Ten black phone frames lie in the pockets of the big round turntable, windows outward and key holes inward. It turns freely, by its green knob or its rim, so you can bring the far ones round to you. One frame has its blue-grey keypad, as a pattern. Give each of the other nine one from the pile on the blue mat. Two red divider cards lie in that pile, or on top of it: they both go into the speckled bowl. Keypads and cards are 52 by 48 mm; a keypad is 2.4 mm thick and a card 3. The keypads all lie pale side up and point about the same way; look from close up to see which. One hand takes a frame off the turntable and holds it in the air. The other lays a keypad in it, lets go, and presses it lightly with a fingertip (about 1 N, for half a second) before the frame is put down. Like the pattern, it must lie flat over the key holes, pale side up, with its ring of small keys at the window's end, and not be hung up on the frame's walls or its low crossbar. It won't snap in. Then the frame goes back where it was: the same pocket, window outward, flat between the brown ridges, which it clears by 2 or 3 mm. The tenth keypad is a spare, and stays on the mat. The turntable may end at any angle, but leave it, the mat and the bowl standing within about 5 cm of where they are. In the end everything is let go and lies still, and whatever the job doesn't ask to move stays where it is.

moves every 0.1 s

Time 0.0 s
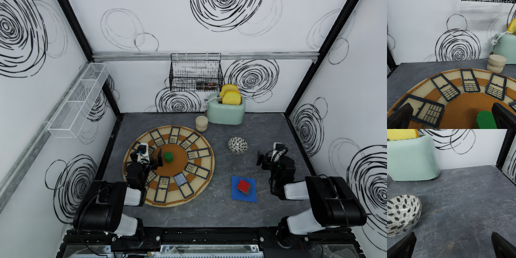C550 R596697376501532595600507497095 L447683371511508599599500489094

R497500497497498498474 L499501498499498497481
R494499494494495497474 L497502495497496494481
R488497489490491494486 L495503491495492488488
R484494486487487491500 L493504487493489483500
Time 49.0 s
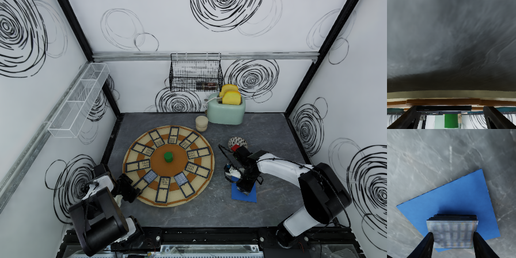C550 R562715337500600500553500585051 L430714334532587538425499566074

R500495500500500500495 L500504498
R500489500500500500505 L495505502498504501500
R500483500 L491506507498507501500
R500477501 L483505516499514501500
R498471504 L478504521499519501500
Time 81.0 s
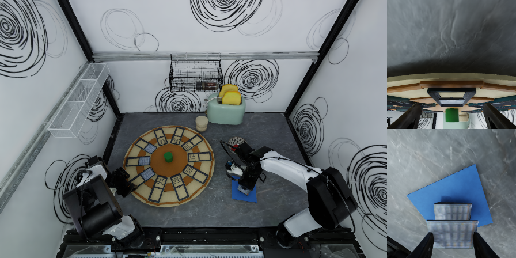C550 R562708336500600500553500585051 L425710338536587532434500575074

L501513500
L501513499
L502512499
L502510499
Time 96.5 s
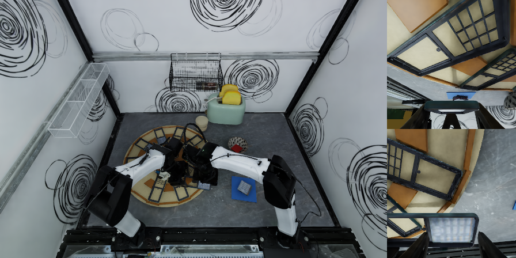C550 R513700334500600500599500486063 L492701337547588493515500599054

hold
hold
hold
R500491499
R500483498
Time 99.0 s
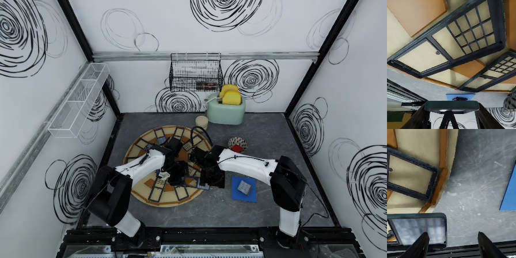C550 R521703332502600498599498487063 L492702337545589494515499599054

R500497502 L502498499
R500497502 L502498499
R499497502 L502498499
R499498502 L501499499
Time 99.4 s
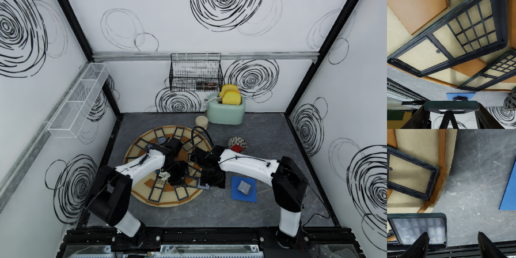C550 R522702332501600498599499487063 L492701337546588493515500599054

R499498502
R499498502
R499498502
R499499502
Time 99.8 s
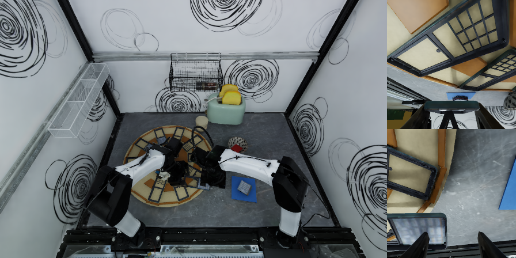C550 R522702332501600498599499486063 L492701337547588493515500599054

R499499502
R499499502
R499499502
R499499502
R499499502
R499499501
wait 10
R499486501
R499472501
R500464500
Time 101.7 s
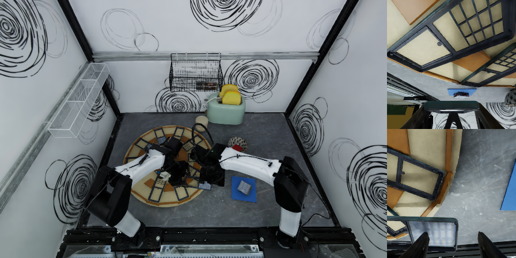C550 R519698334498600502599502486063 L494700336550586492516500599054

R506463495 L496503503501499504490
R520476488496499496500 L484505504502495505490
R531487485495499495500 L473506505502491505490
R540495484494499495500 L460506505502486504490
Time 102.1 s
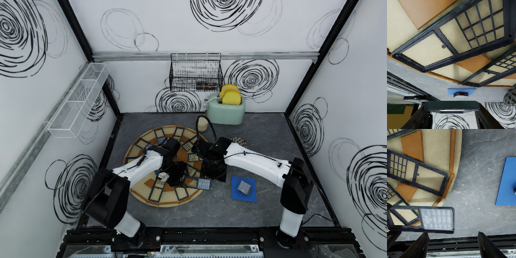C550 R522690335496600504599505484063 L490700336551586493512500599054

R546500482494498495500 L452506506502483504490
R544502483494497495500 L453506506502483504490
R536504485495491496500 L453506505502484504490
R528506487495486497500 L452507504502483504490
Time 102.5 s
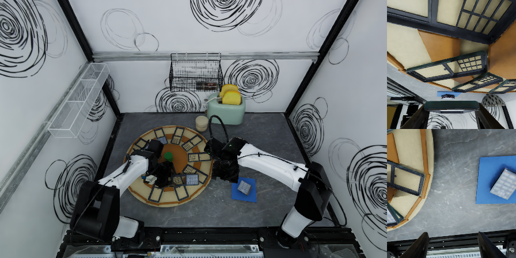C550 R534690334498600503599503484063 L476700337551586505493499600054

R524508488496482497500 L453507503501484504490
R521509490496480497500 L453507502500484504490
R519509492496478498500 L453507502500484503490
R517509493496478498500 L454507500500485503490
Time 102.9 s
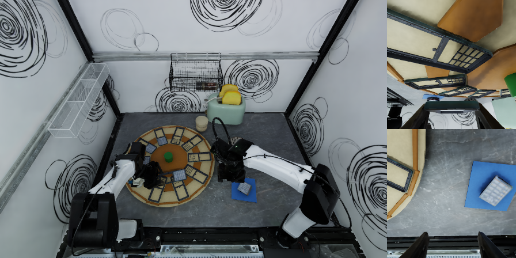C550 R539692334499600502600501499063 L461701339548586516473497596054

R518511493496477498500 L454507499499485503490
R517511493496476498500 L455506499499486502490
R517511493496476498500 L457506499499486502490
R516511493497476499500 L457506498499486501490
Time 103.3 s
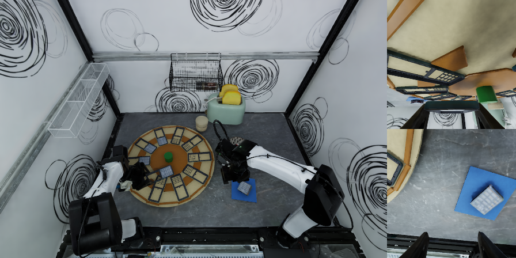C550 R544695334500600502599500517063 L447701340544586526456496590054

R516511493497476499500 L457506497499486501490
R516511493497476499500 L458507497499486501490
R516511494496475499500 L457510498498485501490
R517512494496474499500 L457513499498485500490
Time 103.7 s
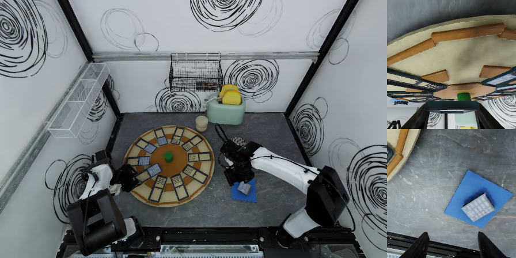C550 R549698335500600502594499535063 L433702339539586533441495581054

R515511493496477499500 L463512501499487500490
R516512493496474499500 L474522503500492501490
R517513493496472499500 L485532505501497502490
R514511493496477499500 L491530503
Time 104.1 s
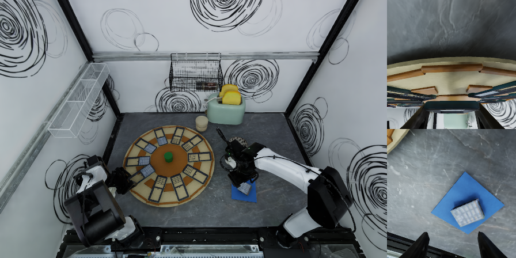C550 R554701337501600502585498553063 L427708338537586536434497575054

R515511492496476500500 L493521502
R515512493496473500500 L491508505501499503490
R518515493496470500500 L492505504
R517516493495469500500 L494505502
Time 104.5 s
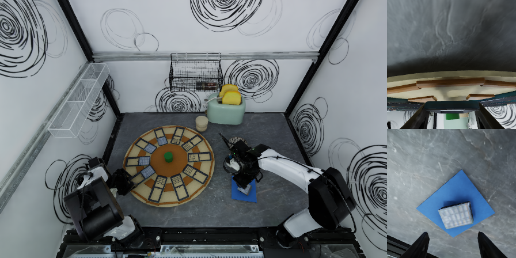C550 R559704338501600503572497569063 L426710339537586537434496575054

R512512492495475500500 L495505501
R506512491496481501500 L496505500
R502513490496486501500 L496504499
R502514488495490501500 L497503498
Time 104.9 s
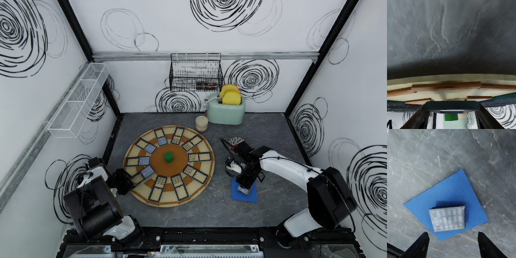C550 R562707339501600504561496579063 L425711340536586537434495575054

R502513489495492501500 L498502498
R502514489495494501500 L499501498
R501514488494494500500
R501515488494494500500
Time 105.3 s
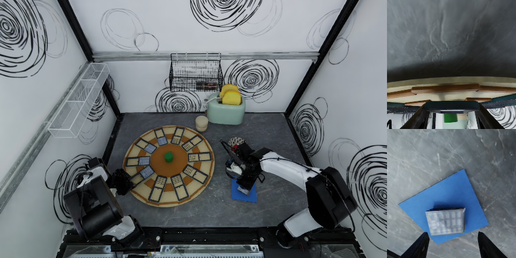C550 R562709339501600505558495581063 L425711339535586537434495575054

R501513488494495500500
R502513486493496500500
R502511486492497499500
R502510486492497499500
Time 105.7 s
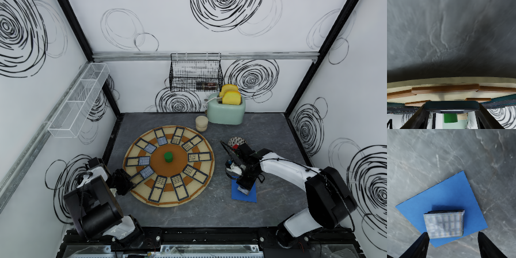C550 R562710340500600506557495582063 L425711339535586536434495575054

R501509485492497499500
R501508485492497500500
R501507486493497500500
R500505489494498500500
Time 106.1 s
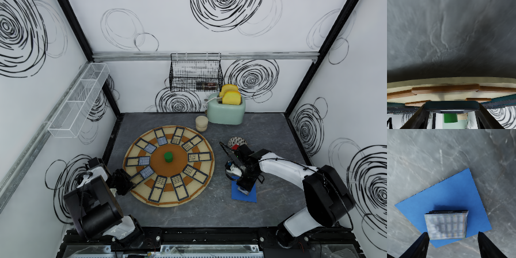C550 R563712338501600503555497583063 L425711339535586536434495575054

R500502491496499500500
R499501494
R499500497
hold
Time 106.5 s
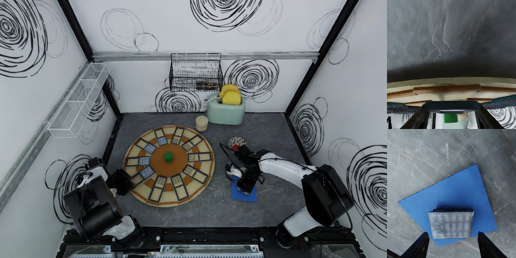C550 R563713337501600500555500584063 L425711339535586536434496575054

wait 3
R500503500 L500502500
R500506500 L500503500499500499490
R499509499 L501504500
R498507501 L501504500
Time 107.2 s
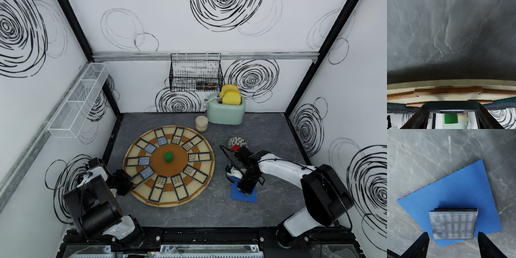C550 R564714335501600498555501584063 L425712339536586535434497575054

R497507503 L501504500499500499490
R496506505 L501505500
R497505504 L501505500499501498490
R497503504 L501505500
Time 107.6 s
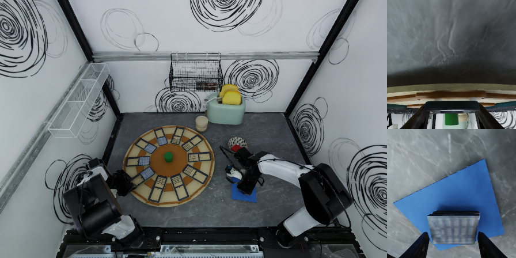C550 R564716335501600498555501584063 L425713338537587534434499575054

R497502504 L501504500499500499490
R497501504 L501503501
R497501503 L501502501
R498501503 L501502501
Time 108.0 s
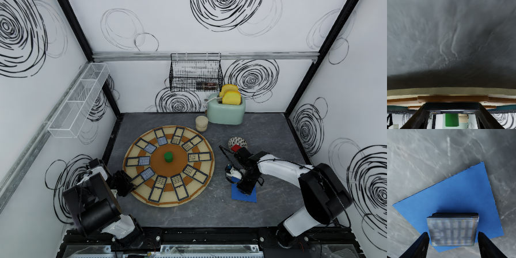C550 R563716336501600499555500584063 L425713338537587533434500575054

R498501502 L501502502
L501502502
L500502502
L500502501
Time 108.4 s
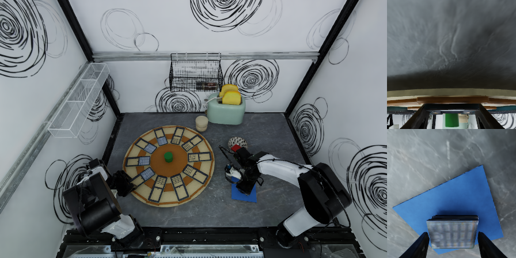C550 R563716336501600500555500583063 L425714338537587533434500575054

hold
hold
hold
R501500500500499500483 L500501500499500500522
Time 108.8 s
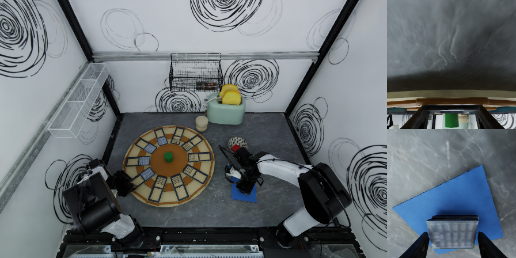C550 R563716336501600500555500583059 L425714338537587533434500575056

R501500500500499500483 L500502500498500501522
R501500500500499500490 L500503500498500501516
R501500499500499500495 L500503500
R501497500500500500495 L500503499
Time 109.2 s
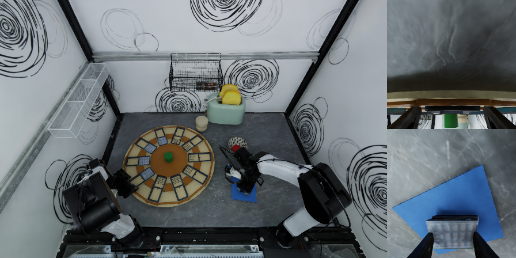C550 R563716336501600500555500583051 L425714339537587534433499574074

R500494500500500500495 L500504498
R501489500500500500505 L496504503498504501500
R501483500 L491505509498508501500
R500476500 L485505519498515501500
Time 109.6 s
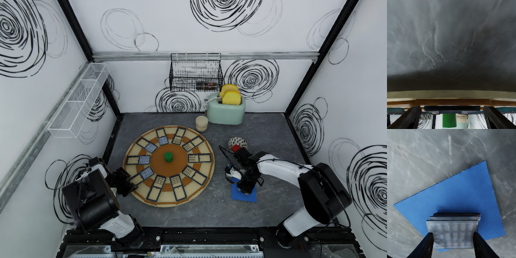C550 R563715335502600498555501583051 L423714341538586533435499576074

R499471503 L481505524498520502500
R498475504 L481505527498524502500
R499482503 L482505527498526502500
R500489501 L485506527498527503500
